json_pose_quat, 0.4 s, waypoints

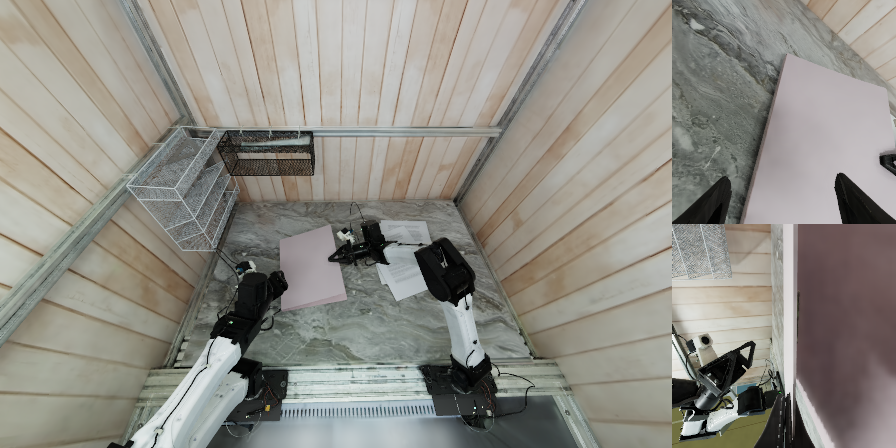R 378 69 72, -12 96 -26, 4 -26 -97, 1. L 276 267 114, 80 -2 -59, 33 -81 48, 75. Camera -50 62 802, 63 -1 -77, -2 -100 0
{"right": {"position": [0.378, 0.069, 0.072], "rotation": [0.608, -0.791, -0.054, 0.037], "gripper": 0.001}, "left": {"position": [0.276, 0.267, 0.114], "rotation": [0.148, 0.852, 0.269, 0.425], "gripper": 0.075}}

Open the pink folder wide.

{"right": {"position": [0.366, 0.036, 0.081], "rotation": [0.601, -0.798, 0.034, -0.024], "gripper": 0.000}, "left": {"position": [0.250, 0.264, 0.124], "rotation": [0.150, 0.850, 0.263, 0.432], "gripper": 0.074}}
